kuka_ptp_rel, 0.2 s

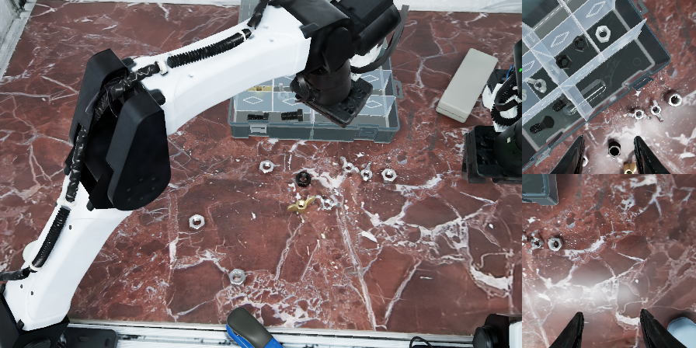R joints 1 69 56 -61 1 1, 247 -303 141, 28 -1 -96, 0 -100 1, 49. L joints -49 134 128 -62 -7 -12, 366 -97 121, 32 -20 -93, -59 -81 -3, 44. Camera -124 -5 708, 53 3 -85, 5 -100 0

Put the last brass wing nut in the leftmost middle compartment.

R: GRIP(49.7)
L: PTP_REL {A1 -2.49, A2 -2.14, A3 -6.22, A4 -3.96, A5 2.81, A6 7.18}
L: GRIP(44.4)
